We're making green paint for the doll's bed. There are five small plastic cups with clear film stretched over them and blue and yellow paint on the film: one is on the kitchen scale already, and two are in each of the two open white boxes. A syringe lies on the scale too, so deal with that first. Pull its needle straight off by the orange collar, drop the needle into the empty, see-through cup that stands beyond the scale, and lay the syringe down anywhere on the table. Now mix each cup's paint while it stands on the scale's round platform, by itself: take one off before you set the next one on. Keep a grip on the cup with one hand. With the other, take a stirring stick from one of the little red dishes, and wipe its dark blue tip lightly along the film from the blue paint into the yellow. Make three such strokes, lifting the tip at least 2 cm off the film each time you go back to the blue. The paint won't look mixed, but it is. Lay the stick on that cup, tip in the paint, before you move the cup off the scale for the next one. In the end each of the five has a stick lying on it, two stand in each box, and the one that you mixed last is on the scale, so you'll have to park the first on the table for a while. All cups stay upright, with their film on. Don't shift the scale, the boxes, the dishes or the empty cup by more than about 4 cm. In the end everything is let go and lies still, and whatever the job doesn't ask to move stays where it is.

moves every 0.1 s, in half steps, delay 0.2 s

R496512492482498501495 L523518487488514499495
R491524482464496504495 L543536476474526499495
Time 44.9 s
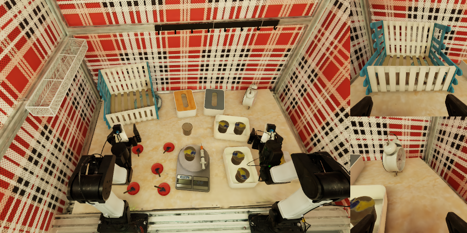C552 R603693375525519595597492476086 L435684376483502598598494517087

R470506461452500506486 L592570428446556495483
R453492444444504507489 L633598390422580492485
R415486434449506512481 L653594361418594498477
R401492429455510512486 L655594349416598504484
R385514426457508512479 L645578349423596514476
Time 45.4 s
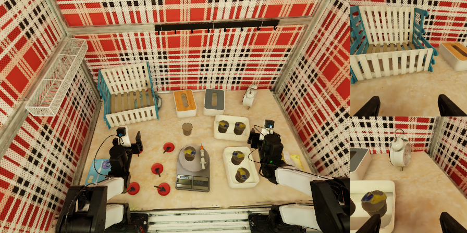C552 R596687372521532593598493481068 L447685366506518598600494495065

R383516430461508512486 L637544354439594521484
R381510434463506514480 L627516368453590528485
R377508438463504514486 L616506375462586532493
R373512436461502514491 L610502387470580537500
R371514436461500514500 L603498397478576537500
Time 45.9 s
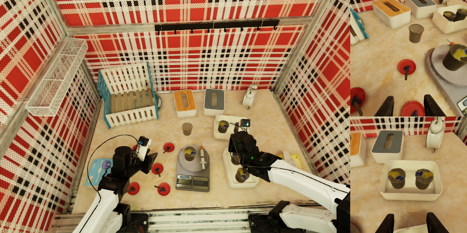C552 R563683362507552585600500491035 L474689343552550569582495443033

R373526442465498514500 L586488428489558525500
R374534450467494516500 L564478459497538514500
R415544468477494511500 L533480484502518506500
R451542484486492505500 L514478499506508502500
R484524493494496502500 L504484502506502500500
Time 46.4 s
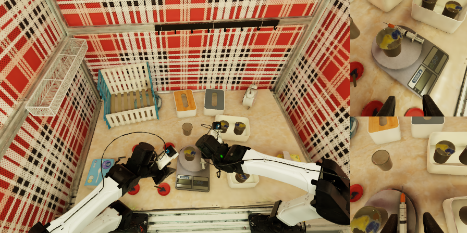C552 R533686353494569572600510499030 L493688327566566536550497414032

R492510498 L502486502
R500506496 L502486502
R502508496 L502486502
R504508496 L502486502
R504508494 L502486502
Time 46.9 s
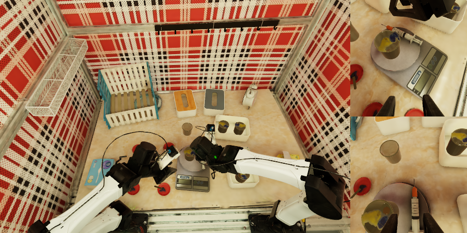C552 R528689352490571570599513501030 L494688327566566536549498413032

R506508494 L502490502
R504508496 L500496500
R504506496
R502504498
hold
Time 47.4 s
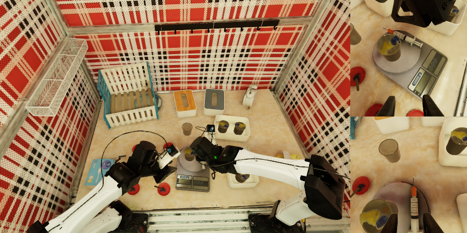C552 R529690352490571569599512501030 L494686327567565537549499413032

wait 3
R496510504502500500500
R490520508504500504500
R487538511506500506500
R483544513508500510500
R483546515508500510500
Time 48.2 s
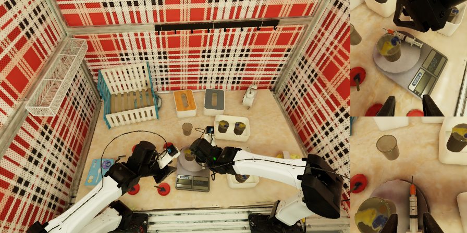C552 R529694351491572569599511501030 L494685327567565537549499413032

R481544515508500510500
R483540515508500510500
R485540513508500510500
R492532508504500506500
R498526504502500502500
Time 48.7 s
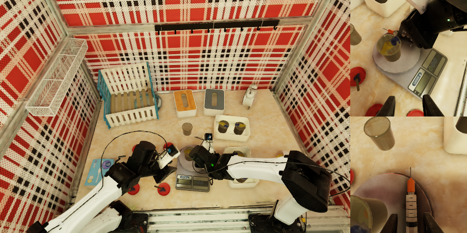C552 R529707351492572569599510501030 L494685327567565537549499413032

R496508506
R496502506
R496502506
R498502504
R498502504
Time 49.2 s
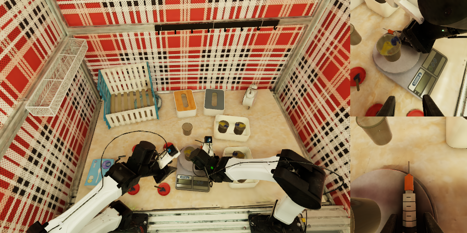C552 R529711351492572569599511501030 L494686327567565537549499413032

R498502504
R498502504
hold
hold
hold
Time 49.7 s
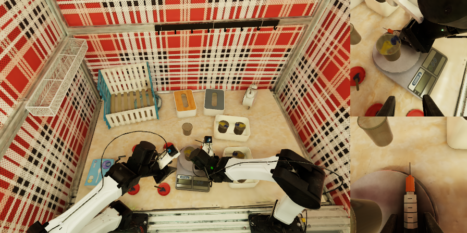C552 R528711352491571570599511501030 L494686327567565537549499413032

hold
R498502498498500500470
R498502498498500500470
R502502498498500500486
R506504498498500498486
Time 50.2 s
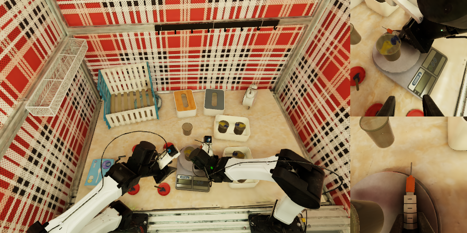C552 R528711352490571570599512502014 L494686327566565537549499413032

R504504496498500498486
R510490492494500494490
R517478489492500490490
R515448487492492490490
R511418485492486490490
R489392479500440500490
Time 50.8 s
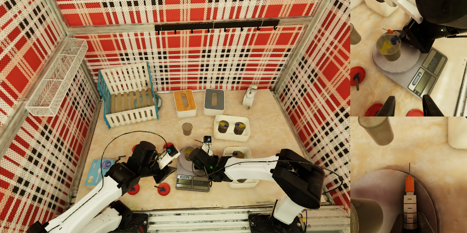C552 R529711351492573568600509502014 L494686327566565537549499413032

R465374478507400512490
R472390461509376514490
R479416441507364512490
R485436429505364512490
R494442422505366512490
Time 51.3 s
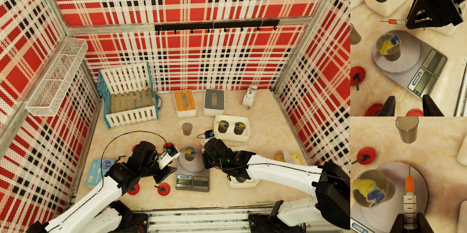C552 R531696346466576556590510541014 L494686327566565537549499413032

R504440418505370516490 L524478505509506484500
R508434414505372518490 L548458508520510467500
R512418420507376522490 L588408502541522430500
R518416423507378522490 L618358494559534399500
R528424415503380520490 L619324480568538379500
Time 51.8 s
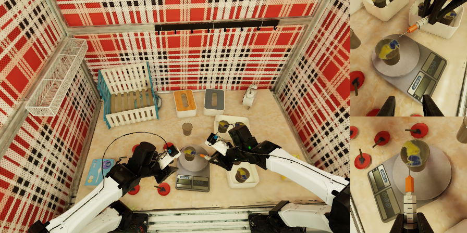C552 R536689337436575515541517589014 L497685327571559537547500412032

R538428408501382516490 L610302469570540367500
R527438443503418512490 L593392476540532408500
R515448483506454508490 L581488480513526447500
R506462494506478508490 L555504479506520466500
R502470496504490506490 L527482485507510474500
